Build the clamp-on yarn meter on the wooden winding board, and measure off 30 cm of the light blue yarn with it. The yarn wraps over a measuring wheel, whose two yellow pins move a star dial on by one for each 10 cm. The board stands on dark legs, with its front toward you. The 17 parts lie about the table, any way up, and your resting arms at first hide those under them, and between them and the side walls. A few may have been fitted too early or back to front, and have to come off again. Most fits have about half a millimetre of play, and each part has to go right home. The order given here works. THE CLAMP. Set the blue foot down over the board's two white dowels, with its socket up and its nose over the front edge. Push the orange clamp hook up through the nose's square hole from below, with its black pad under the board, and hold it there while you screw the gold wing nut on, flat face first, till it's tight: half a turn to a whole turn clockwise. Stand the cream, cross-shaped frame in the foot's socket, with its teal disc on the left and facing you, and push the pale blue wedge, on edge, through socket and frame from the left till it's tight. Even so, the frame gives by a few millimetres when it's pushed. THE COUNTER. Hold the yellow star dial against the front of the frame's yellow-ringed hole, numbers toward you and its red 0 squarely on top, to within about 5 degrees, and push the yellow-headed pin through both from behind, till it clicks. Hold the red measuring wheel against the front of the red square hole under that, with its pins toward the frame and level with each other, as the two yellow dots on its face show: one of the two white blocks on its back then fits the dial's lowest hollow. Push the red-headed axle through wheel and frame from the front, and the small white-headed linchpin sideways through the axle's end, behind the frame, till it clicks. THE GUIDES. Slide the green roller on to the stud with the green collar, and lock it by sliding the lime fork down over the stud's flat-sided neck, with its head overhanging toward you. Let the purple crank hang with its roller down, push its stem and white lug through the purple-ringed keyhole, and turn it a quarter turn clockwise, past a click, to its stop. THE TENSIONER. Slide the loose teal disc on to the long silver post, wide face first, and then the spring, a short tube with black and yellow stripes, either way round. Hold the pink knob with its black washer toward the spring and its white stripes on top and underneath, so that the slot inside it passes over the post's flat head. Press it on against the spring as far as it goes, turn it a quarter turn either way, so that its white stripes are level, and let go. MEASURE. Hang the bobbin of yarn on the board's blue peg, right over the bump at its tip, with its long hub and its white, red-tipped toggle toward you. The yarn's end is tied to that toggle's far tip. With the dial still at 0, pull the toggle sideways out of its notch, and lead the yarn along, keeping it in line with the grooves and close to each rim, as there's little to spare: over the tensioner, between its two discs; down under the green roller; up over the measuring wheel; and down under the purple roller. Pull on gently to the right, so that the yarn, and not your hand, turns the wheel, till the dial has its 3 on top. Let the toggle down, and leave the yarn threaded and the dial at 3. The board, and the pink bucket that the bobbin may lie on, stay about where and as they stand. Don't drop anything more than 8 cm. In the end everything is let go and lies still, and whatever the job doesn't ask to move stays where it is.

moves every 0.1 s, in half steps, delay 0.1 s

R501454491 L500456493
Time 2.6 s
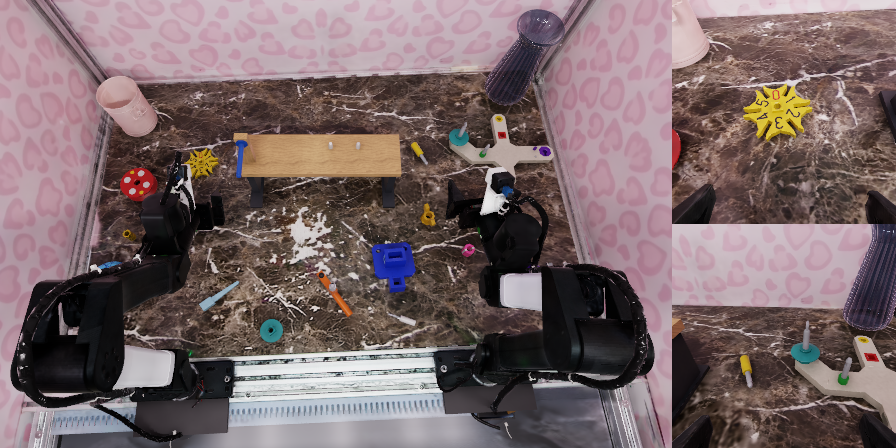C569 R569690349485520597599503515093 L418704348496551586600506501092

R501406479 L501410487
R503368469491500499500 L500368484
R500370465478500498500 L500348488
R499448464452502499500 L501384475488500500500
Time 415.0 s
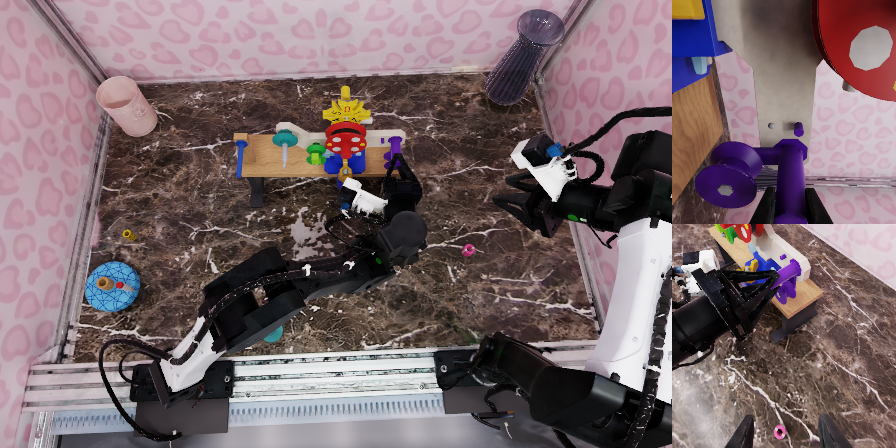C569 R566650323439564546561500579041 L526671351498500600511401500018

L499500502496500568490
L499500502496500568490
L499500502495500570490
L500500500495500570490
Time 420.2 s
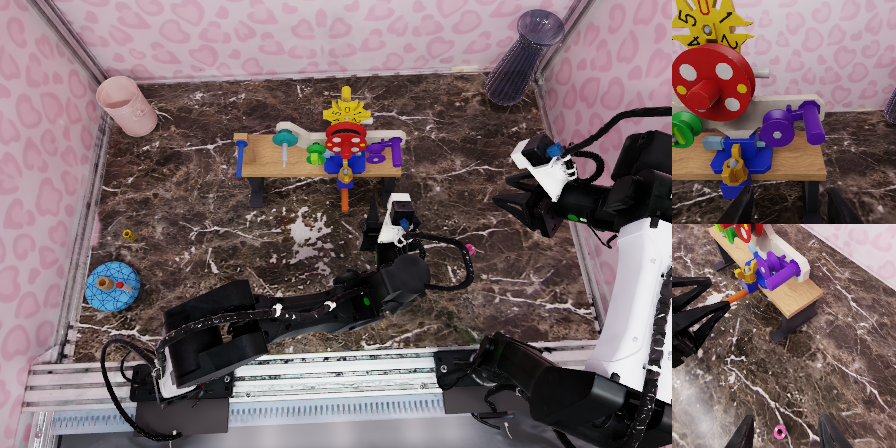C569 R566650323439564546561500579041 L517667329497508600599510502045

L412530486482490533500
L410530487481488535500
L408530486478488536500
L411532485479490534500
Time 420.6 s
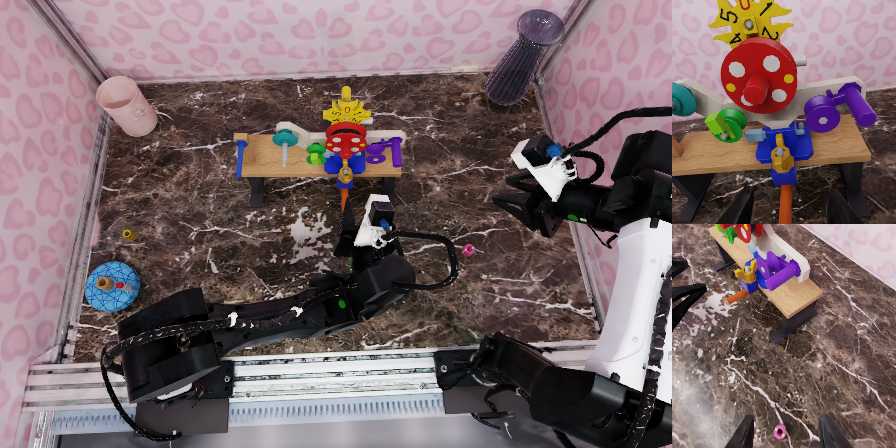C569 R566650323439564546561500579041 L505667326493516598597526503045

L404530484479490534500
R502500501 L402534485476492535500
L406534485476492535500
R478512489498500496495 L406532485473494533500
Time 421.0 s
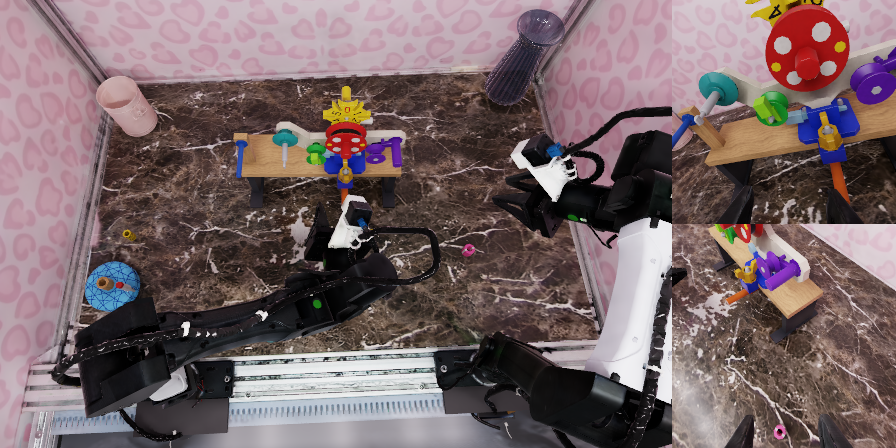C569 R566650323439564546561500579040 L489667324487525596591541502045

R452526475495500490495 L406534485472494530500
R433538464489502487500 L404536484471494532500
R453526474491506488500 L428532487478494524500
R462526482492512486500 L428532487477496523500
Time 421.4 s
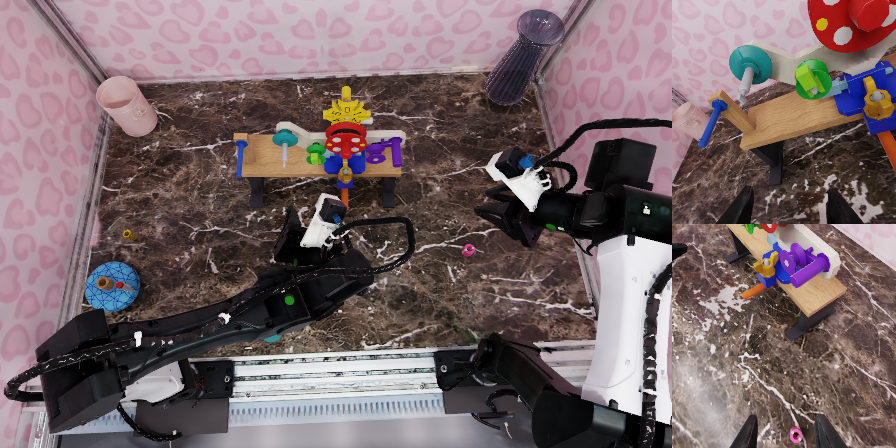C569 R556654317440569541557501582037 L478668322483533593586550498045

R460536485489514484500 L424534486472496523500
R443548475485512482500 L408532486469496523500
R464532485491514488500 L430526488477496519500
R469530490492520486500 L431528486474498519500
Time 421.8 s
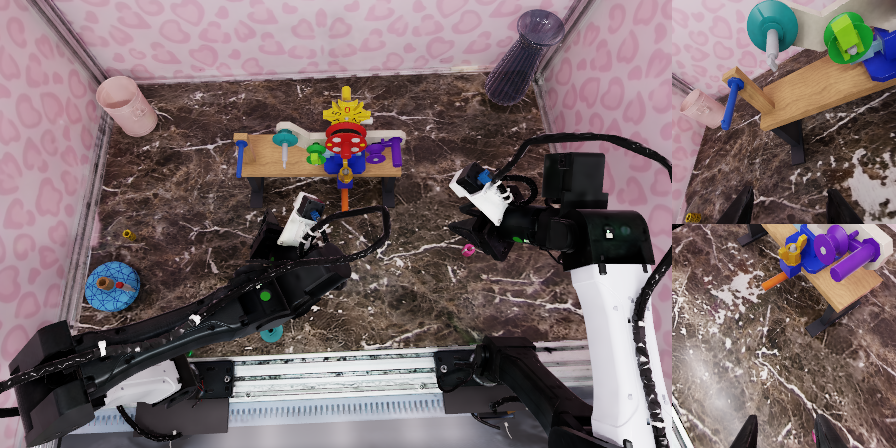C569 R546659312444576535555502583037 L467670321479542588583555493045

R463534492493520484500 L428532487470498522500
R443542479490516482500 L414534487465498523500
R466530491494516487500 L435528488472498518500
R470528496497522486500 L437528485471500520500
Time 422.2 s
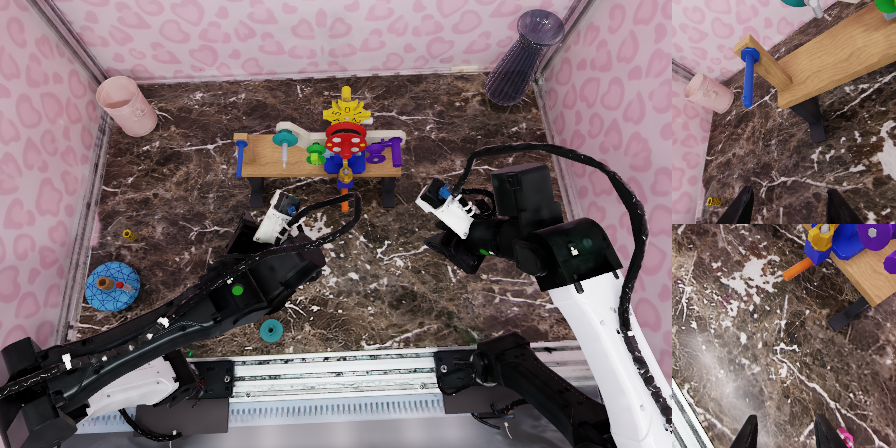C569 R536664307451582530556503583037 L457671320476551582581558487045

R463530496497522486500 L432532484469500521500
R440540482493516484500 L414532483463500522500
R461532495496516488500 L434526485472500518500
R463532499496520488500 L437528485468502518500
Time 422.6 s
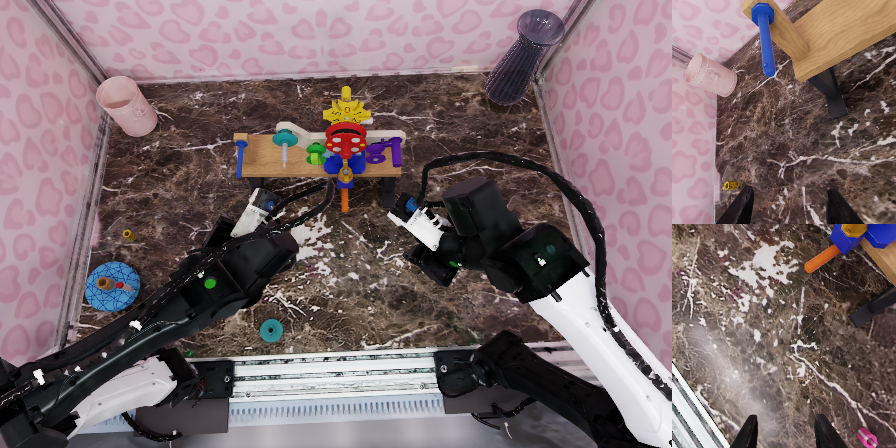C569 R528669302458587526557503582037 L446672319472560575578560481045

R456532495497520486500 L434534485465502519500
R438538483495516485500 L417536487461500518500
R453526492497514489500 L438528486470502515500
R454520498500518493500 L442532488468504511500
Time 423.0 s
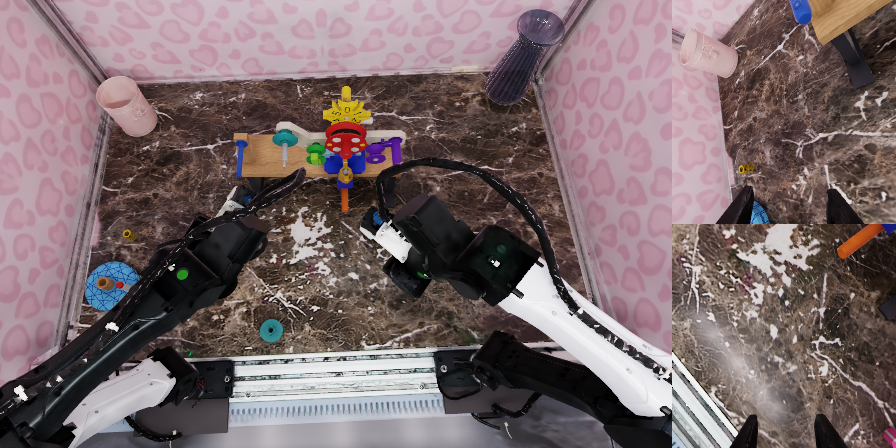C569 R520676297467592520559503581037 L435675318468568566575561474045

R445516497500516493500 L435536491465506507500
R427520489498514492500 L417540494459502506500
R443514493500512496500 L443532493467504504500
R447514496501514494500 L454534495467508501500
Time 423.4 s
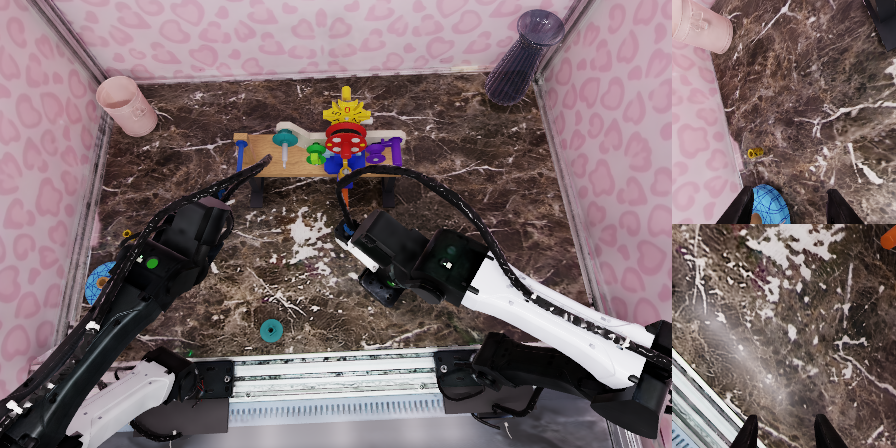C569 R511681294475595516562503579037 L423678318466576555575557467045

R442514491500514493500 L452536501465508495500
R426520483496510491500 L433538506462504493500
R449520488498510492500 L454528507471506494500
R453520485498510492500 L462524512473508491500
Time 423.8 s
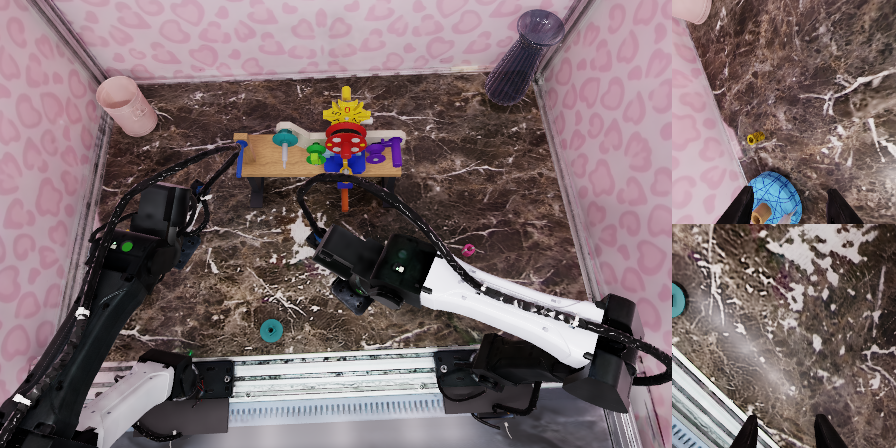C569 R501685290480597513563503577037 L413683317468585542577549460045

R447520484497510489500 L458526514472508488500
R430526476496508488500 L442532518467502485500
R449524483497508489500 L459528513474504489500
R458526481496508488500 L465528511473506486500
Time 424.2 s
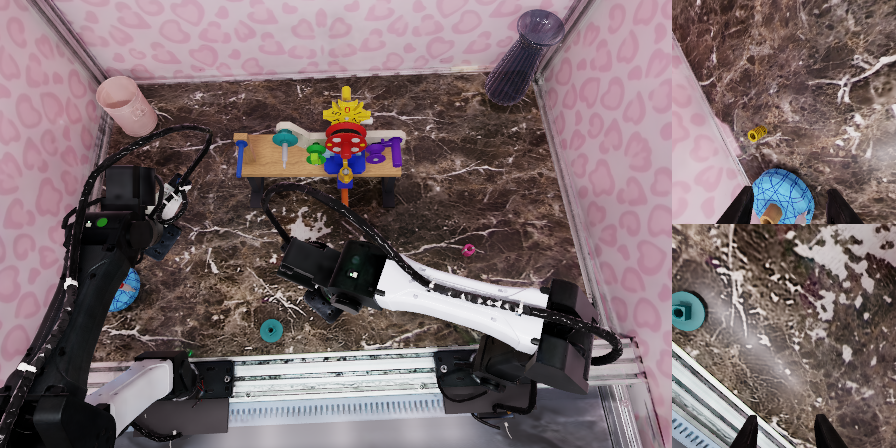C569 R491689286486599509565502576037 L404686320473591531580540455045

R451524480494508487500 L459530510473506483500
R433530471492508486500 L441534516468500480500
R453528474494506487500 L457530509474500484500
R459530471494506487500 L463536508474502482500
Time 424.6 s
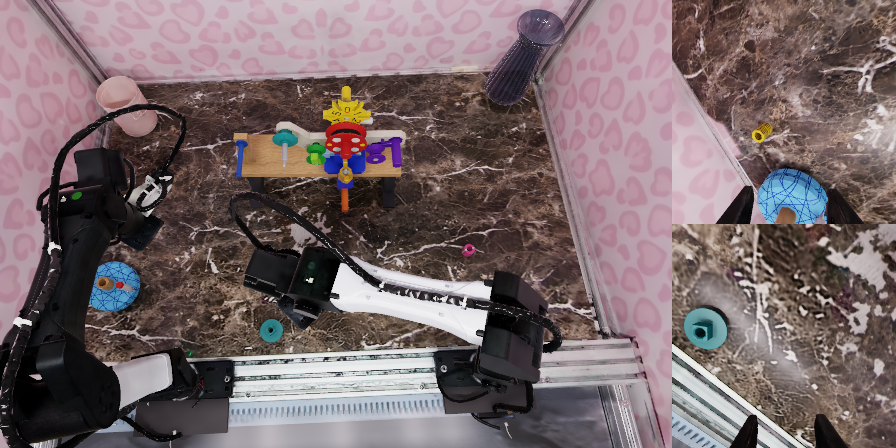C569 R481694283492600505567502575037 L395689322479596521582529451045

R457528471492506486500 L457540505472502481500
R442530469492506486500 L443546510470500480500
R457530471494504487500 L456542503474500482500
R473530474496504488500 L471542501478500482500
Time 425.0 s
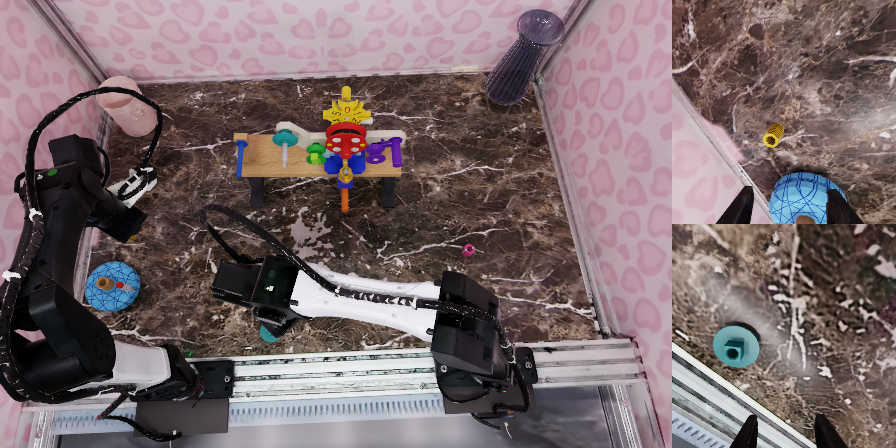C569 R472698279496600501568502573037 L387694325486598512584518449045

R482522480498504492500 L481540500483500482500
R475520483 L479544499485498482500
R477522484 L480544497484498483500
R481522486 L485538498486498484500
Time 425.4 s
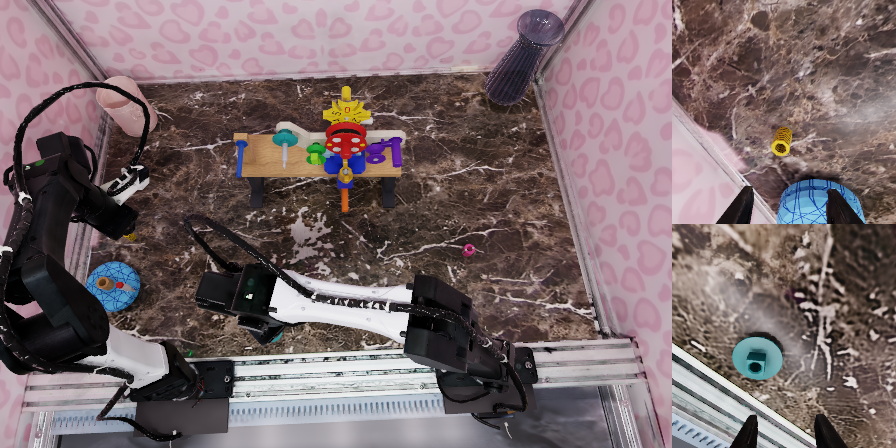C569 R467701276498600499569502573037 L383699326492599507585510449045

R486518489 L490532501488498486500
R488516493 L492530498489498487500
R489514491 L493530496488496488500
R489516491 L491530495488496488500
